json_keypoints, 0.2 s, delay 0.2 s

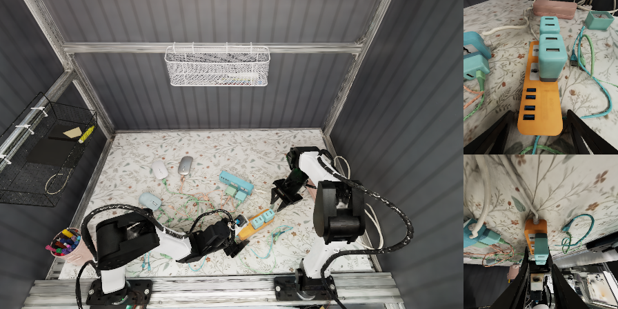R 257 -235 106, -26 40 -88, -85 -53 0, 35. L 187 -98 17, 43 -69 -59, -85 -52 -1, 82. Camera -124 -63 885, 63 -1 -78, -2 -100 0
{"right": {"points": [287.8, -282.6, 211.9, 280.2, -220.0, 106.1, 233.9, -249.2, 106.3]}, "left": {"points": [135.5, -16.1, 87.4, 143.4, -125.2, 16.3, 230.6, -71.5, 17.4]}}

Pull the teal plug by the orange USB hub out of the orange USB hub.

{"right": {"points": [288.1, -282.0, 211.1, 280.6, -216.9, 106.8, 233.5, -246.2, 106.6]}, "left": {"points": [138.2, -19.6, 89.3, 147.1, -129.5, 19.6, 234.0, -75.1, 20.2]}}
